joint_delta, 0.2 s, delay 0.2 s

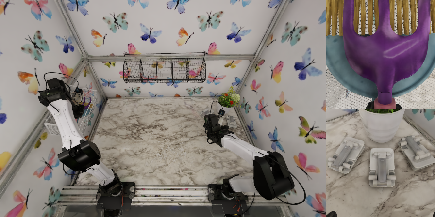R joints 21 78 43 -11 41 32, 351 -289 148, 73 -43 -54, -50 -87 1, 90. L joints 34 96 119 -87 -3 36, 284 504 318, 33 29 -90, 2 -95 -30, 19. Camera -148 28 881, 65 3 -76, 3 -100 -2

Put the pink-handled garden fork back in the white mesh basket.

R500500500500500500501 L500496480521492500481
